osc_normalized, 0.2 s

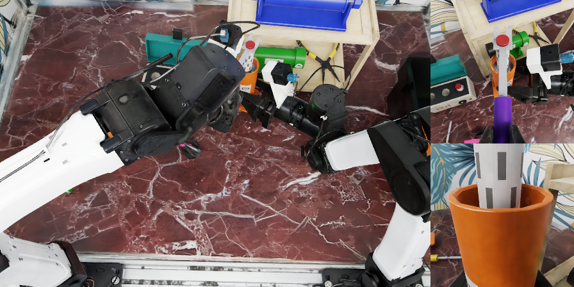R 386 -37 148, 53 84 -3, 84 -54 -1, 46. L 287 10 292, 69 -33 -65, -44 -90 -1, 16. Camera -49 19 822, 41 0 -91, 2 -100 1

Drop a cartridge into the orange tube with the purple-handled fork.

[0.000, 0.000, 0.000, 0.000, 0.000, 0.000, 1.00, -0.005, -0.002, -0.056, -0.004, -0.001, 0.001, 1.00]
